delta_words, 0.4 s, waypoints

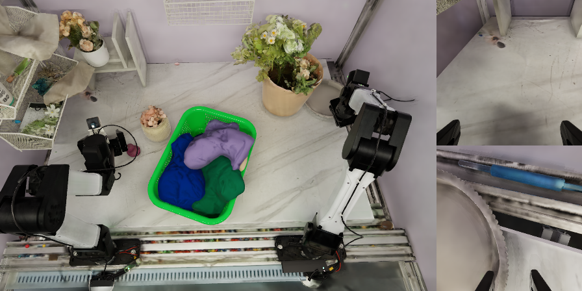R 448 824 557, 23 92 31, 27 25 -93, 34. L -394 782 455, -34 39 85, 94 12 32, 91. Camera 859, 0 88 47, 100 0 0

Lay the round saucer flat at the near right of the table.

R right 8 down 7 away 14 tipaway 2 ccw 1 tipright 1 open 1
